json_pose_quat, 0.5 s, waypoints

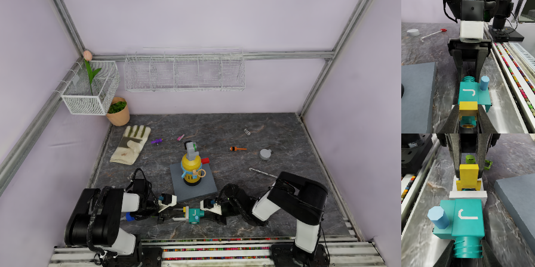R 157 47 21, 1 88 -48, 100 -1 1, 33. L 158 136 66, 1 -96 -28, -100 -1 1, 19. Camera -110 67 878, 63 -2 -77, -2 -100 0
{"right": {"position": [0.157, 0.047, 0.021], "rotation": [0.355, -0.610, -0.608, -0.364], "gripper": 0.033}, "left": {"position": [0.158, 0.136, 0.066], "rotation": [0.426, 0.570, -0.560, 0.424], "gripper": 0.019}}

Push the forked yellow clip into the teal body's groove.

{"right": {"position": [0.157, 0.049, 0.023], "rotation": [0.353, -0.614, -0.607, -0.359], "gripper": 0.000}, "left": {"position": [0.154, 0.140, 0.036], "rotation": [0.394, 0.599, -0.581, 0.385], "gripper": 0.000}}
